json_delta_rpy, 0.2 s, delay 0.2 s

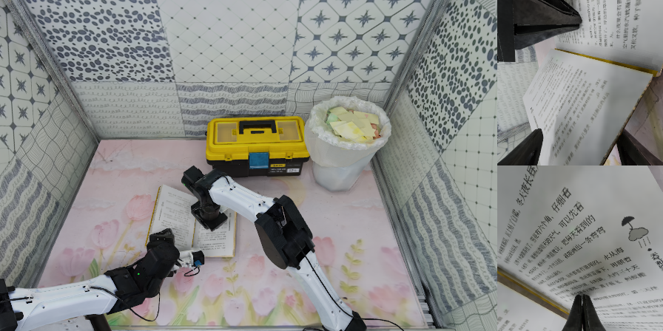R 335 68 27, 1 17 -99, -71 -69 -13, 0. L 255 171 71, 84 1 -55, -55 2 -83, 70. Camera -111 -64 884, 63 0 -78, 0 -100 0

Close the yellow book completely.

{"left": {"position": {"x": 2.3, "y": 0.5, "z": 5.4}, "rotation": {"roll": 0.2, "pitch": 1.1, "yaw": -6.5}}}
